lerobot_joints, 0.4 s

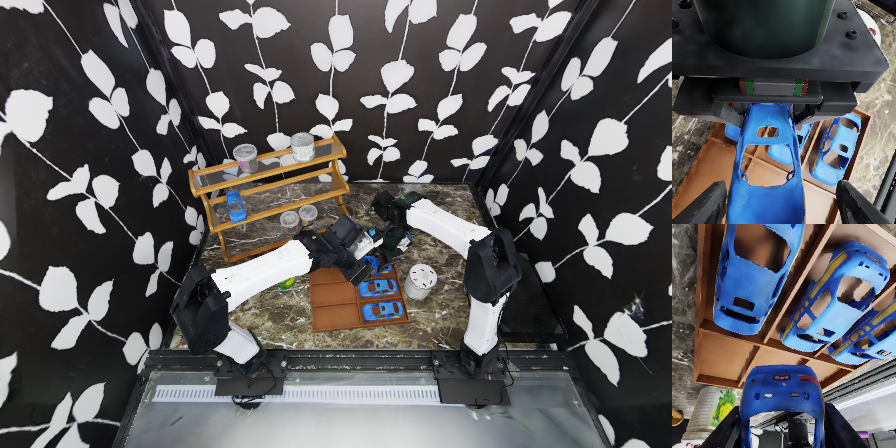R joints 35 111 92 -71 -23 92, 269 -51 122, -20 32 -92, -86 -52 1, 50. L joints -50 84 66 -37 9 5, 229 -3 172, 24 -53 -81, -85 -52 8, 73. Camera -158 75 873, 61 0 -79, 1 -100 1
{"right_j1.pos": 35.3, "right_j2.pos": 110.6, "right_j3.pos": 91.6, "right_j4.pos": -71.0, "right_j5.pos": -23.0, "right_j6.pos": 91.8, "right_grip.pos": 54, "left_j1.pos": -49.9, "left_j2.pos": 84.4, "left_j3.pos": 66.4, "left_j4.pos": -37.0, "left_j5.pos": 8.9, "left_j6.pos": 5.3, "left_grip.pos": 78}

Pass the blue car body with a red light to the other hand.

{"right_j1.pos": 34.6, "right_j2.pos": 110.7, "right_j3.pos": 92.8, "right_j4.pos": -74.2, "right_j5.pos": -21.7, "right_j6.pos": 91.9, "right_grip.pos": 10, "left_j1.pos": -50.6, "left_j2.pos": 85.9, "left_j3.pos": 64.4, "left_j4.pos": -31.5, "left_j5.pos": 6.5, "left_j6.pos": 4.8, "left_grip.pos": 79}
